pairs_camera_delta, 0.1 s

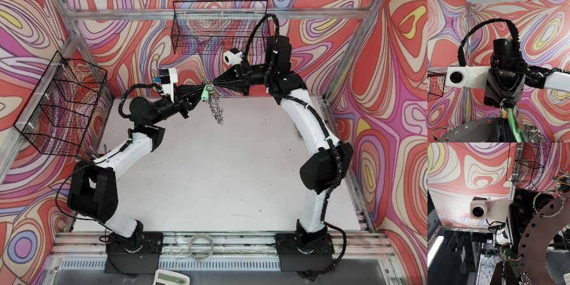R 12 -177 694, -98 19 -8, 2 49 87, 2. L -30 -159 711, 90 -41 -17, 23 76 -61, 2. Camera 937, -2 -56 -83

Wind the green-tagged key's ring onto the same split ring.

R: position x=-1 y=+6 z=+25 rotation rx=-5.5 ry=+0.6 rz=-1.5 grip=-2 | L: position x=-4 y=-4 z=-2 rotation rx=+0.9 ry=+0.0 rz=-1.9 grip=-2
